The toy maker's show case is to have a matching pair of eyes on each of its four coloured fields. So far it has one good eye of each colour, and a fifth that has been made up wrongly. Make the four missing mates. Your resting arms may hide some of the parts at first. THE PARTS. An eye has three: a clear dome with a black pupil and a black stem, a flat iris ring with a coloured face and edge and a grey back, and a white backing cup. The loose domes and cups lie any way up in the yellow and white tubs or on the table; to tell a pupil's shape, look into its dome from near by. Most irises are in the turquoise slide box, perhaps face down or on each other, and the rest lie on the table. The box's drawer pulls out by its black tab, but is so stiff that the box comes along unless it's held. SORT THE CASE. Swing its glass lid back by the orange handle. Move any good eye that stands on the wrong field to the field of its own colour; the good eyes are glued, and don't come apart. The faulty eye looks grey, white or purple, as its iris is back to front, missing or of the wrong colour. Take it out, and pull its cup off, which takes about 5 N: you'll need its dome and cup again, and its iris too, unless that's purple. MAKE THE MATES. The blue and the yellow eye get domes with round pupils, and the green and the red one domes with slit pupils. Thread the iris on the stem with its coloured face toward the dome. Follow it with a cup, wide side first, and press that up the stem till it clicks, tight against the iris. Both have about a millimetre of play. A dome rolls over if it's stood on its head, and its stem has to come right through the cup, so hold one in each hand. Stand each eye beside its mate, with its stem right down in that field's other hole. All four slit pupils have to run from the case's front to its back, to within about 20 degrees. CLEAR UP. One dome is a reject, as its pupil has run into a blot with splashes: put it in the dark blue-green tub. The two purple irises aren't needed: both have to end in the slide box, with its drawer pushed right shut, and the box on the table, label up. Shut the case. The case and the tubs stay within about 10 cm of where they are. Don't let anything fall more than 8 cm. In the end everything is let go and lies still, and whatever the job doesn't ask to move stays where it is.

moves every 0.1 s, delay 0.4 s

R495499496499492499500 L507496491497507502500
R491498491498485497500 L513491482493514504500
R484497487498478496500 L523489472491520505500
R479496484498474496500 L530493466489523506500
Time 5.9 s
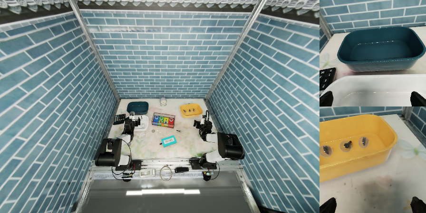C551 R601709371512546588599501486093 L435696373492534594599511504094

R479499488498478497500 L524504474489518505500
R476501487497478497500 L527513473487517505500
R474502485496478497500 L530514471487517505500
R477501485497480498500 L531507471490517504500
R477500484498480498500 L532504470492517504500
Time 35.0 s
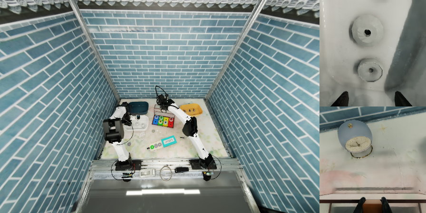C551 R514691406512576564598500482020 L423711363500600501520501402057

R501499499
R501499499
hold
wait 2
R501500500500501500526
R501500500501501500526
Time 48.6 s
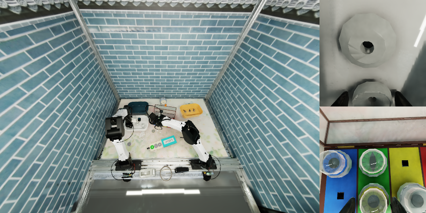C551 R500713372511582557598501481045 L423723364500600501520501402057

R499499499500500500484 L499499501500499501484
R499500499500500500484 L500499501500500501484
R500500499500500500492 L500499501500500500492
R500500500500500500492 L498499501500499500492
R500500500500500500492 L499499501500499501492
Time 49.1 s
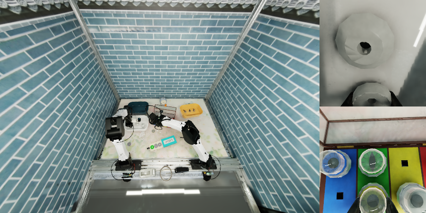C551 R501713372511582557598500481030 L423723364500600500520500402040

hold
hold
L498499501
L498499501
hold
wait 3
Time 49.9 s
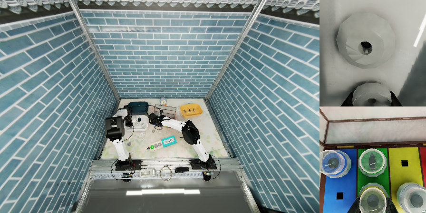C551 R501713372511582557598500481030 L423723364500600500520500402040

R500497500 L500487501
R500493501 L500474502
R499490501 L500476502
R499487501 L501484499
R499472501 L501493494
R499458502 L501494495
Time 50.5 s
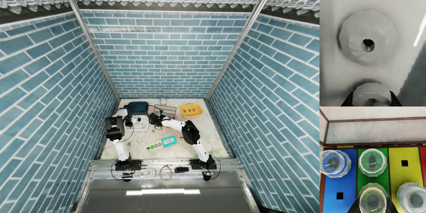C551 R501713372511582557598500481030 L423722365499600500520500402040

R499455502 L500494497
R512458507 L500494498
R527464511502501500490 L500494499
R533467513 L501494499
R539470519504501502490 L501495499
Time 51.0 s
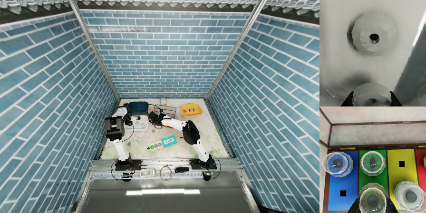C551 R500708372511582556598500481030 L423718365500600499521499402040

R537474521506500503490 L500498499
R531481520506499503490 L500501498
R514490517507498504490 L500503498
R500495513507498505490 L501503499
R493497509507498505490 L501502500
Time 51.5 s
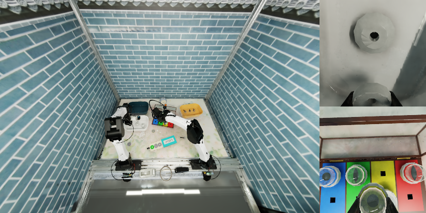C551 R511703375514583554598497479030 L423716365499600501521501402040

R490491508507498505490
R491490508507498505490
R492491507506499505490
R493494506505499504490
R493493506505499504490
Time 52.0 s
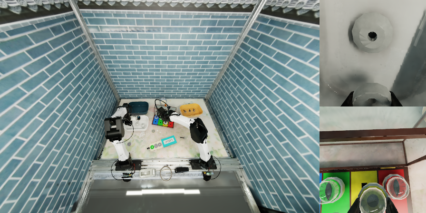C551 R519707378515583554597496478030 L423717365499600500521501402040

R493494507505499504490
R494496506505499503490
R494496506505499503490
R494494506505500503490
R494492506504500502490
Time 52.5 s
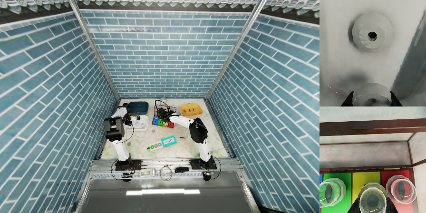C551 R519709379513583555598498479030 L423717365499600500521501402040

R495492506504500502490
R495492505504500502490
R495492505504500502490
R495492505504500502490
R496492505503500502490
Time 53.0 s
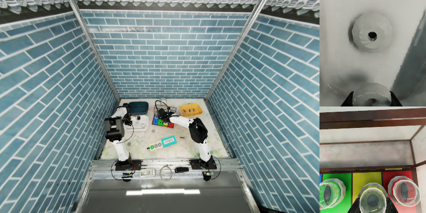C551 R518711379513582556598499479030 L423717365499600500521501402040

R497493504503500501490
R498494503
R499494502
R500495502
R501495502
R501496501
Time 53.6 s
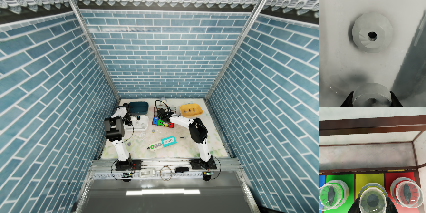C551 R517710380511581557598501479030 L423717365499600500521501402040

R501496501
R500496501
R500496501
R500497501
R500497501
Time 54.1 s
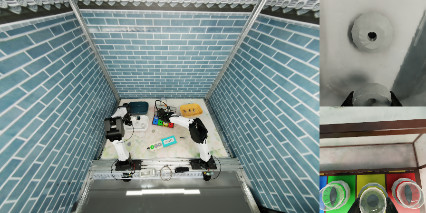C551 R517710380511581558598501479030 L423717365499600500521500402040

R500497501
R500497500
R500497500
R500497500
R500497500
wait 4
R499503500500499500490
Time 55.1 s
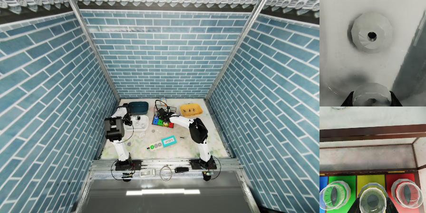C551 R517709380511580558598501479030 L423717365499600500521500402040

R499506499
R499507499
R500509499
R501512498
R501514497
R501516498
R501518499
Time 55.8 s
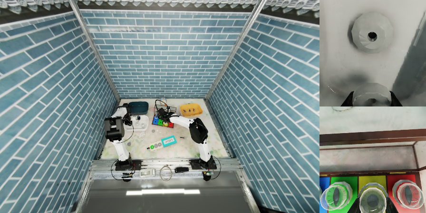C551 R517709381511580559598502479030 L423717365499600500521500402040

R501519499498499499490
R502519498497499498490
R503519497497499498490
R502519496496499498490
R502519496496499498490
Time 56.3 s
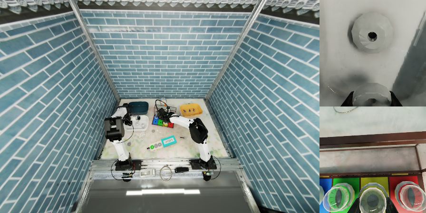C551 R516709381509579560598504480030 L423717365499600500521500402040

R502519495496499497490
R502519496496499498490
R501517496497499498490
R501514497497499499490
R500509498
R500505498
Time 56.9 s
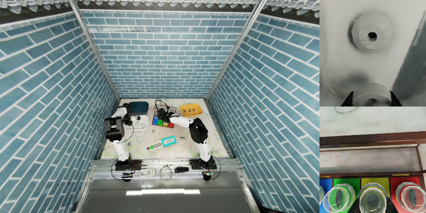C551 R516709381509579561598504480030 L423717365499600500521500402040

R500503498
R500503498
R500503498
R500502498
R501502498
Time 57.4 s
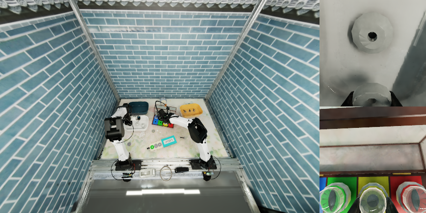C551 R516712381510580559598502481030 L423717365499600500521500402040

hold
hold
hold
hold
R500500500 L506495498502502492490
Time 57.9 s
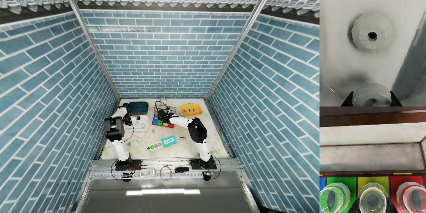C551 R516713381509580559598503481030 L423717365499600500521500402040

L513489496504504485490
L522483494506505479490
L528477490507506476490
L535471487507507474490
L541468485507508473490
R500499500500500499515 L545469482506508473490
R500500500500500499515 L547471479506507474490
R500499500500500499511 L539476482505505479490
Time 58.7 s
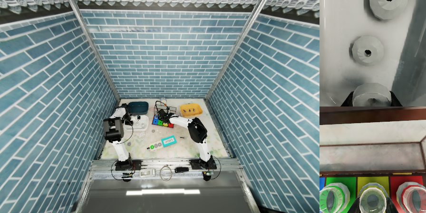C551 R516713381509580559598503481030 L429715365518598504517501401040

R499497502 L539475484505505480490
R499497502 L542474485505506479490
R498497502 L539476486505506481490
R499497502 L541474485506505480490
R499497502 L543473485507505479490
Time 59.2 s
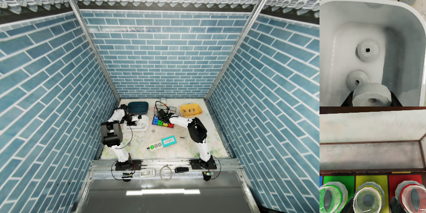C551 R517714380510581558598501481044 L442706360544589509512504401040

R499497502 L541475486506504481490
R498494501 L543474488507504480490
R498491500 L543474488507503479490
R498490499 L539476489506503480490
R499487498 L541475489506503479490
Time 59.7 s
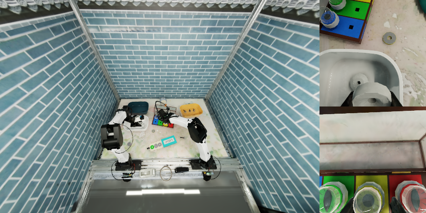C551 R517714380510581558598501481044 L455701356561579509507506400040

R500485498 L543474490507503478490
R500484499 L538476490506503480490
R500474496502502502500 L539475491507503478490
R499465493503502502500 L540474493508503476490
R500464493503502502500 L534478493507503479490
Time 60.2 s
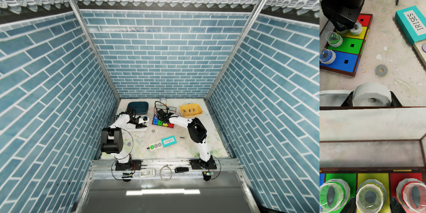C551 R516713379510582557598500482044 L471695351577563509503510401040

R499459491503498510500 L536476494508504478490
R501455491503495517500 L538474496509504475490
R501456487502491523500 L541477493510505472490
R498459487501488527500 L541477493511505471490
R495465487501487528500 L536476499513505470490
